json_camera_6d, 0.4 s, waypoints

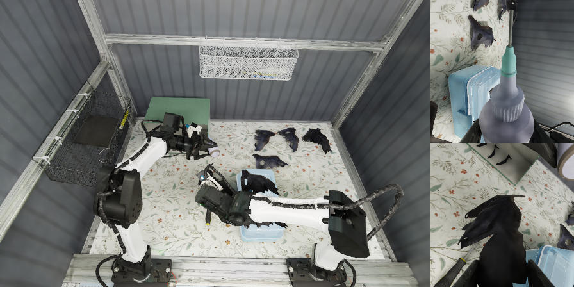R 5 166 793, -18 -20 96, 78 -62 1, 46. L -14 22 828, 92 18 35, 38 -65 -66, 43. Camera 877, 1 -62 -78
{"right": {"position": [0.005, 0.166, 0.793], "rotation": [-0.596, -0.757, -0.269, 0.783, -0.621, 0.012], "gripper": 0.046}, "left": {"position": [-0.014, 0.022, 0.828], "rotation": [-0.112, -0.742, 0.661, 0.379, -0.646, -0.662], "gripper": 0.043}}

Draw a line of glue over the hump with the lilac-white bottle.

{"right": {"position": [0.025, 0.152, 0.777], "rotation": [-0.718, -0.672, -0.182, 0.650, -0.740, 0.172], "gripper": 0.035}, "left": {"position": [-0.020, 0.007, 0.842], "rotation": [-0.082, -0.960, 0.268, 0.421, -0.277, -0.864], "gripper": 0.038}}
